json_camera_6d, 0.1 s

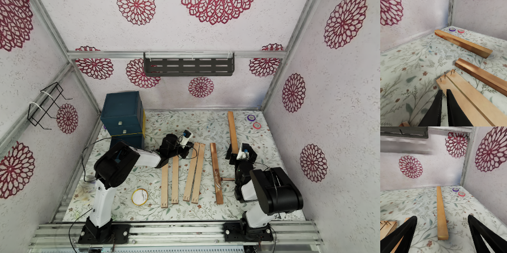R 253 107 859, 16 -71 68, 99 12 -11, 94. L 5 104 962, 70 -17 70, 64 58 -50, 7. Camera 872, 0 -64 -77
{"right": {"position": [0.253, 0.107, 0.859], "rotation": [0.001, -0.691, -0.723, 0.986, 0.119, -0.113], "gripper": 0.094}, "left": {"position": [0.005, 0.104, 0.962], "rotation": [0.319, -0.798, -0.511, 0.644, 0.578, -0.501], "gripper": 0.007}}

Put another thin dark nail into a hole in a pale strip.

{"right": {"position": [0.253, 0.106, 0.858], "rotation": [0.001, -0.691, -0.723, 0.986, 0.119, -0.113], "gripper": 0.094}, "left": {"position": [-0.043, 0.128, 0.923], "rotation": [0.330, -0.918, -0.220, 0.762, 0.397, -0.512], "gripper": 0.006}}
